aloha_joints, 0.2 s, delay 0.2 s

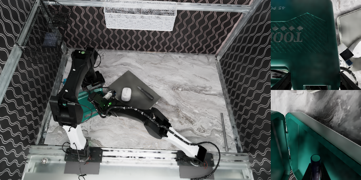R joints 66 153 131 -25 17 106, 318 279 33, 53 48 -70, -52 -48 -71, 14. L joints -6 108 106 -92 3 -34, 329 262 179, -8 -4 -100, 47 -88 0, 74. Camera -110 44 989, 47 -1 -88, 3 -100 2
[-0.112, 1.879, 1.848, -1.606, 0.057, -0.589, 0.79, 1.153, 2.664, 2.283, -0.444, 0.292, 1.854, 0.14]

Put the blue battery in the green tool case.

[-0.112, 1.879, 1.848, -1.606, 0.057, -0.589, 0.69, 1.147, 2.685, 2.304, -0.446, 0.276, 1.850, 0.28]
